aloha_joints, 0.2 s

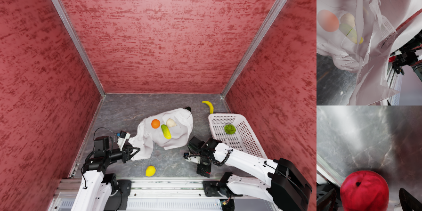R joints 43 74 37 -63 2 -28, 108 -215 37, -9 -14 -99, 94 -34 -4, 91. L joints 7 37 20 -34 65 5, 167 169 151, 36 -87 -34, -58 -49 65, 15. Camera -51 57 799, 63 0 -77, 0 -100 1
[0.120, 0.639, 0.345, -0.602, 1.141, 0.091, 0.17, 0.742, 1.292, 0.654, -1.095, 0.035, -0.484, 1.00]

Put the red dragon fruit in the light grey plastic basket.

[0.133, 0.654, 0.349, -0.627, 1.230, 0.152, 0.00, 0.732, 1.304, 0.626, -1.065, 0.032, -0.485, 1.00]
